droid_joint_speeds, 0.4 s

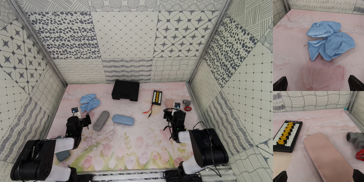R joints 3 90 21 46 13 4, 388 -322 93, 91 -17 -39, -17 -98 3, 92. L joints -3 86 20 42 -12 -5, 375 326 89, 89 17 -42, 19 -98 -1, 87. Camera -79 -31 898, 63 -3 -77, -4 -100 1

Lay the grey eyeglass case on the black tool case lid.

[0.00, 0.00, 0.00, 0.00, 0.00, 0.00, 0.00, -0.06, -0.58, -0.06, -0.74, 0.46, 0.25, 0.07]
